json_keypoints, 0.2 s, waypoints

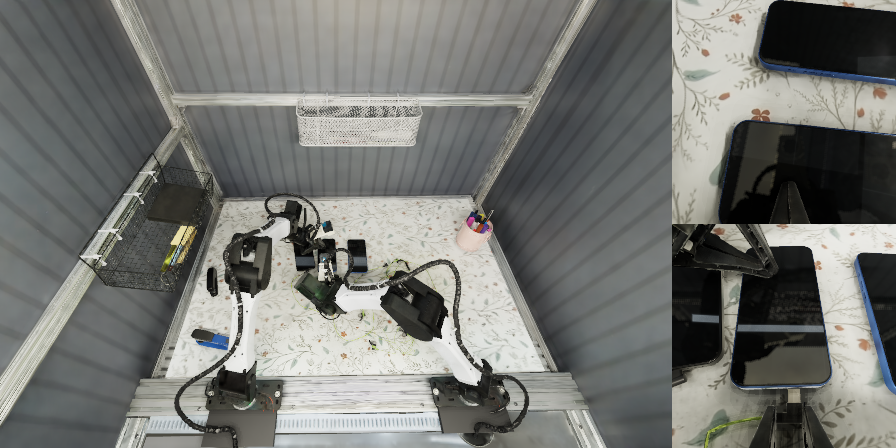R 357 79 15, 80 -4 -60, 1 -100 7, 18. L 484 103 23, 11 -66 -74, -99 -14 -2, 0. Camera -117 54 894, 63 0 -77, -1 -100 -1
{"right": {"points": [261.1, 83.8, 87.6, 356.7, 98.3, 14.1, 357.0, 60.5, 16.7]}, "left": {"points": [470.9, 182.5, 111.7, 474.0, 101.7, 22.5, 493.8, 104.5, 22.9]}}

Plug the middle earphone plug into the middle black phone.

{"right": {"points": [259.0, 87.2, 88.6, 354.6, 95.8, 15.9, 354.9, 75.8, 16.8]}, "left": {"points": [468.6, 181.2, 103.1, 470.2, 103.5, 11.1, 490.0, 106.3, 11.2]}}
